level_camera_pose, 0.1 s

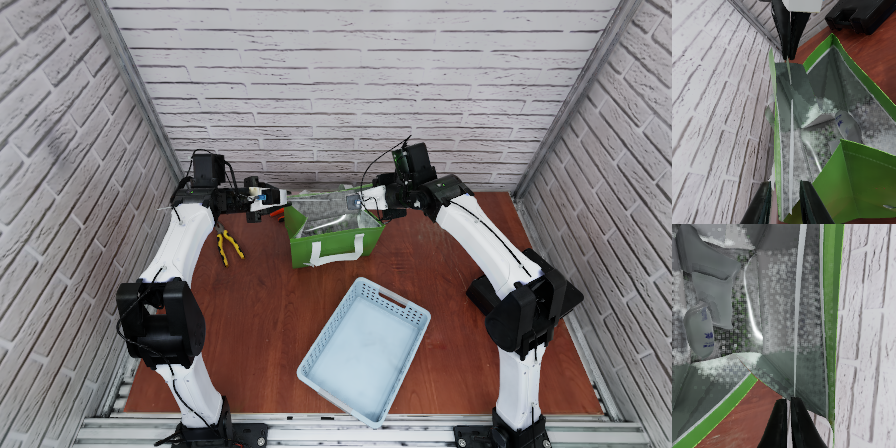R 92 626 592, -47 67 57, -14 -70 70, 2. L -118 606 568, 85 36 39, 7 66 -75, 19. Camera 886, 0 78 63, 100 -1 0
R523656398453567557486430570002 L470652392585536539507566425019

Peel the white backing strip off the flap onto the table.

R523656398452566558487429570000 L472649390586535537506565425020
